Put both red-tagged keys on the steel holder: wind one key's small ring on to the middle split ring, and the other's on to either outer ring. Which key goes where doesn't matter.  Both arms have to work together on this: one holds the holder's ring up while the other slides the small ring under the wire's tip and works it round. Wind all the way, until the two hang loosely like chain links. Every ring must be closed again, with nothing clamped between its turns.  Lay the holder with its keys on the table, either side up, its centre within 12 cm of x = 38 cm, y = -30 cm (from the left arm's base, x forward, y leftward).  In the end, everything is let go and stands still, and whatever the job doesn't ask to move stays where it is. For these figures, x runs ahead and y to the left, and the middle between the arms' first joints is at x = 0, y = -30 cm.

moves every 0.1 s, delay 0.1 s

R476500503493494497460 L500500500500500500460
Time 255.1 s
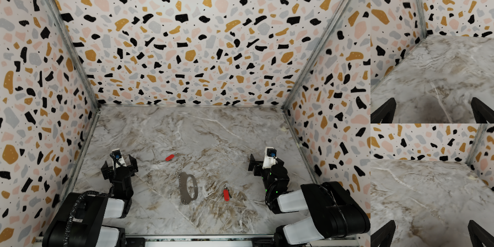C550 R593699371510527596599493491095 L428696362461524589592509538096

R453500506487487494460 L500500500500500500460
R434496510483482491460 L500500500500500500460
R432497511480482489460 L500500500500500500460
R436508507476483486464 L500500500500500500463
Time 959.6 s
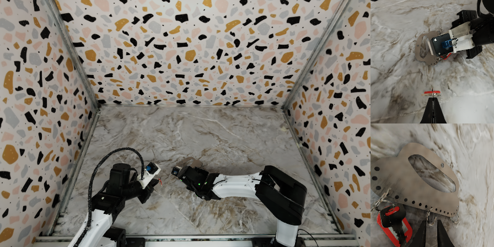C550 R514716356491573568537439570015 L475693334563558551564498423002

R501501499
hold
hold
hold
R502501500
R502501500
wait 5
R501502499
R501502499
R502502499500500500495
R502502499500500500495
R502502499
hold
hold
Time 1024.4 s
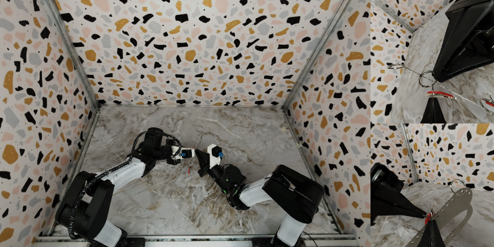C550 R514679364438496578577517562002 L508681366584540538506562422002

L499496503
R500502499 L499496503
R500502499 L499497503
R500502499 L499497503
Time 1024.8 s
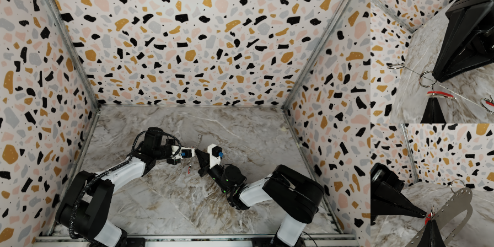C550 R514679364438495578577517562002 L508680366584540537505562422002

R500503499 L499497503
R500503499 L499497503
R500502499 L499497503
R500502499 L499497503
R500503499 L499498503
R500503499 L499498503
R500503500 L500498501
R500503499 L500499501
R500503499 L500500499
R500503500 L500501498
R500503500 L500502497
R500503500 L501503496
R500503499 L500504495
R500503499 L500504495
R500503499 L499504496
R500503500 L499504496
R500503500 L499504496
R500503500 L499504496
R500502500 L499504496
R500502500 L499504496
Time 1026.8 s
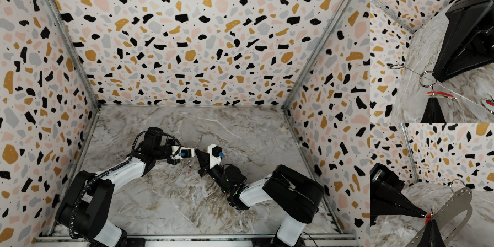C550 R514679364438496578577517562002 L508681366584539538506563423002

L499503497
L499501497
L500501498
L500501498
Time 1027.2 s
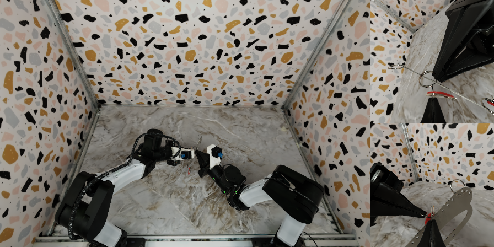C550 R514680364438496578577517562002 L508681365583539539507564423002

L500501498
L500501498
L500501498
L500501498
L500501498
hold
hold
L500501498
L500501498
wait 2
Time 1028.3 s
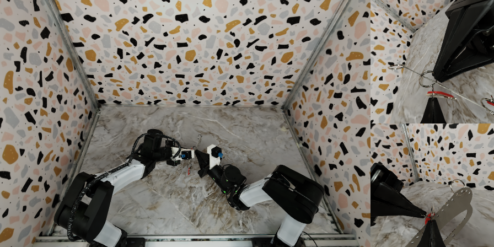C550 R514680364437496578576517562002 L508681365583539539507563423002

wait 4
L500502498
L500502497
L500502497
L500502496
L501502496
R502499502 L500503497
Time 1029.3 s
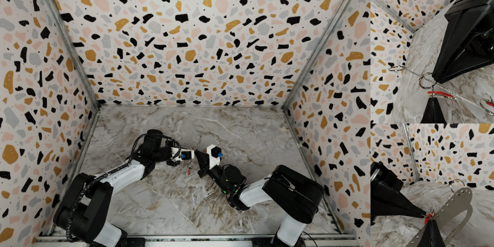C550 R513680363436496577576517563002 L508680364584538539507564423002

R502499502 L499505498
R502499502 L499505498
R502499502 L499505498
R502499502 L500505498
R502499502 L500505498
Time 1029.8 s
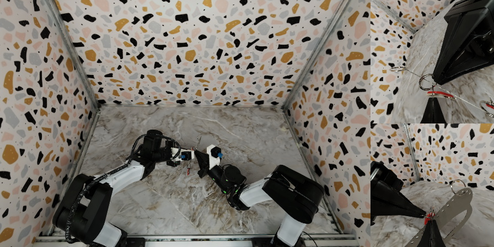C550 R513680363436496577575517563002 L508680364584538539507564423002

R502499502 L500504499
R502499501 L500504499
R502498502 L500503499
R502498501 L500503499
R502498501 L500503499
R502498501 L500503499
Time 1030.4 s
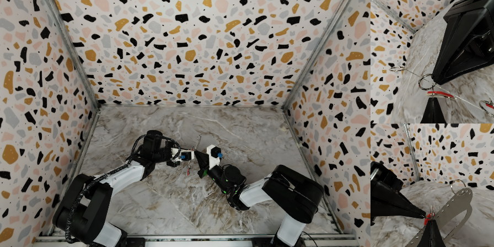C550 R513680363436497577576517563002 L508681364584538539507564423002

R501498501 L499503500
R500497500 L499503500
R500496500 L498503500
R500496500 L498503500
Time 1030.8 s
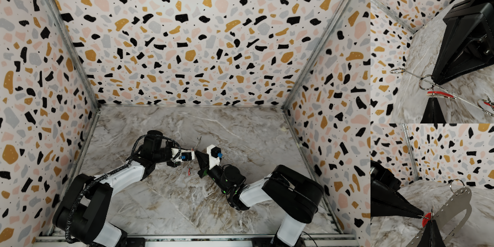C550 R514681364437498578576517562002 L508681364584538539507564423002

R500496500 L499503500
R500496500 L499503500
R500496500 L499503500
R499496499 L499503500
R499496499 L499503500
R500496500 L499503500
R500497500 L499503500
R500497500 L499502500
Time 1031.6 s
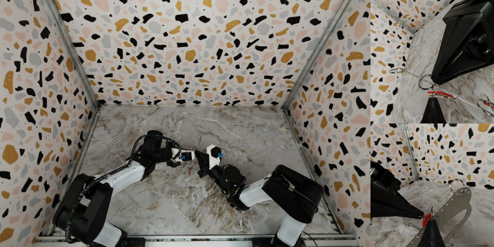C550 R514681364437497578576517562002 L508681364584538539507564423002

R499497499 L500502500
R499497499 L500503499
R500497500 L500502499
R500497500 L500503500
R500497500 L500503501
R500497500 L500503501
R500497500 L500503501
R500497500 L501503501
R500497500 L501503502
R500498500 L501504502
L501503502
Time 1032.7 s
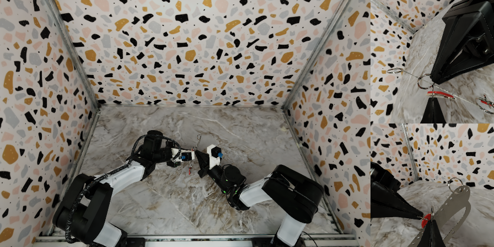C550 R514680364438497578577517562002 L508681364584538539506563423002

L501502502
R499502499 L501498502
R499504500 L501496503
R499505500 L501496503
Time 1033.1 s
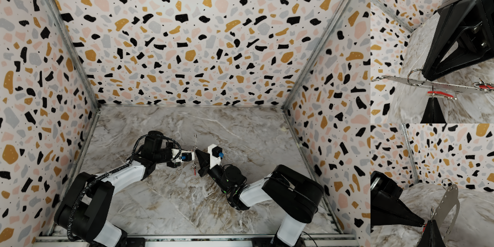C550 R514679364438494578576517562002 L508683364584540538506562422002

R499505500 L501496503
R499504500 L501496502
R499504500 L501495502
R499504500 L500496502
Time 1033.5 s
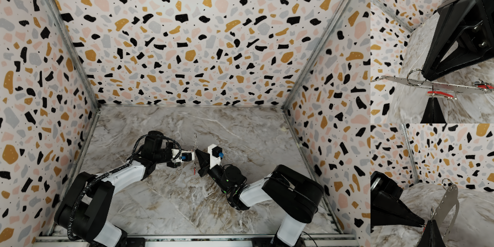C550 R514679364438495578576517562002 L508683364583540538506562422002

R499503500 L500495503
L500495502
L501496502
L501496502
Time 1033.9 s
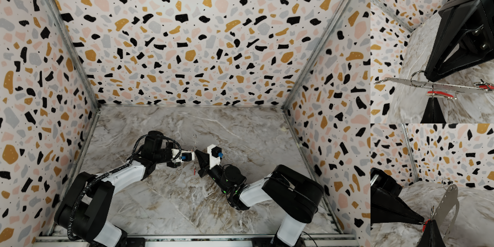C550 R514680364438496578577517562002 L508683364583540538506562422002

L501496502
L501496501
L500497501
L500498501
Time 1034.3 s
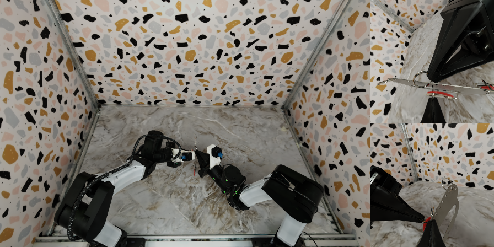C550 R514680364438497578577517562002 L508682364583539539506563422002

hold
hold
hold
hold
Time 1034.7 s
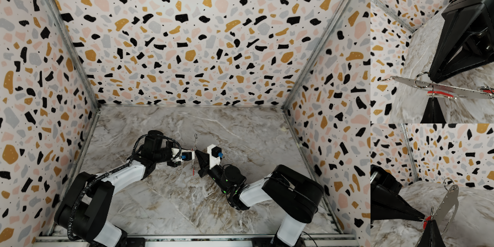C550 R514680364438497578577517562002 L508682364584539539506563423002

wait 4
L500499499
hold
L501499500
L501498500
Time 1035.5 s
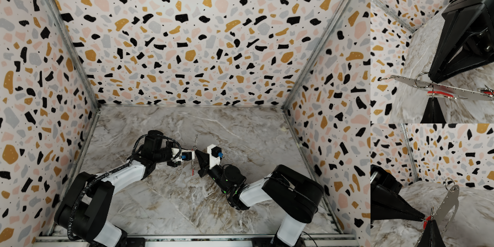C550 R514680364438496578577517562002 L508682364584539539507563423002

hold
hold
hold
hold
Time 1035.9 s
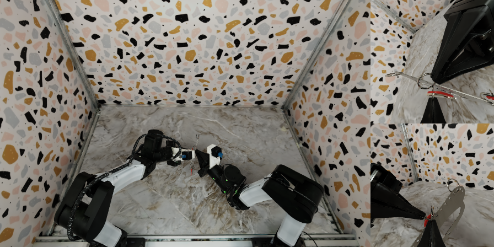C550 R514680364438496578577517562002 L508681365584538539507564423002

hold
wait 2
L500500499
L499500500
L499499501
